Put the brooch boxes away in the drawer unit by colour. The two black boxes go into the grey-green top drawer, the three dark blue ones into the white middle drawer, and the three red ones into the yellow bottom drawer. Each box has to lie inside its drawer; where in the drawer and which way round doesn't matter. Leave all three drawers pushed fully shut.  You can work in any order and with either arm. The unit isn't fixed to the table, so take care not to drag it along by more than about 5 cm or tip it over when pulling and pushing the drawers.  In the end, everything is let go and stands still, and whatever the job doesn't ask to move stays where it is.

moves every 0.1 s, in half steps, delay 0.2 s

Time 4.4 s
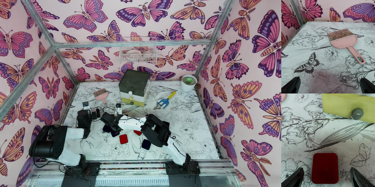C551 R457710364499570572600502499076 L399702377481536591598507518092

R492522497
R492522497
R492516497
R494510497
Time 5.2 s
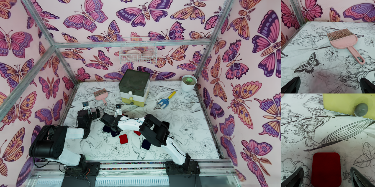C551 R456713364499570572600502499076 L399702377481536591598507518092

R498506496
hold
R500496502
R500494504
R500494504
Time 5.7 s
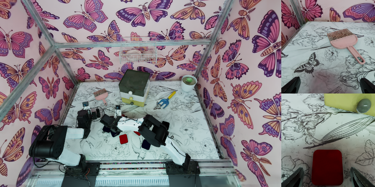C551 R455714363499570571600502500076 L399702377481536591598507518092

R504498502
R504500502
R504502502
R504500502
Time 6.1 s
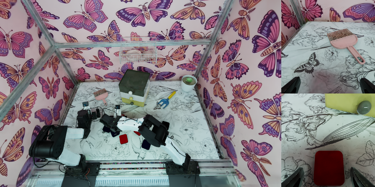C551 R455714364499570571600503500076 L399702377481536591598507518092

hold
hold
hold
hold
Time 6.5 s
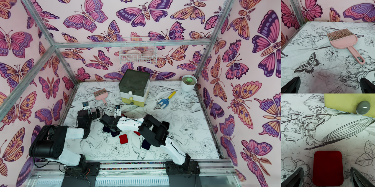C551 R455714364499570571600502499076 L399702377481536591598507518092

R498514504502500502495 L500500500500500500495
R497526508502500504495 L500500500500500500495
R501540506502500502495 L500500500500500500495
R508552501500500498495 L500500500500500500495
R510542499498500496495 L500500500500500500495
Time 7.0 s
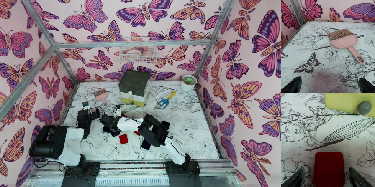C551 R455715364499569572600503499071 L399702377481536591598507518088

R508526501500500498495 L500500500500500500495
R506510503500500500495 L500500500500500500495
R504504504500500500495 L500500500500500500495
R506506501500500500495 L500500500500500500495
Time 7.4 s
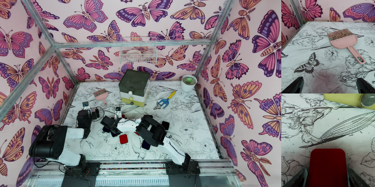C551 R455720364500570572600501499065 L399702377481536591598507518081

R506506501500500500495 L500500500500500500495
R506506501500500500495 L500500500500500500495
R504502500500498500495 L500500500500500500495
R500498500500498500495 L500500500500500500495
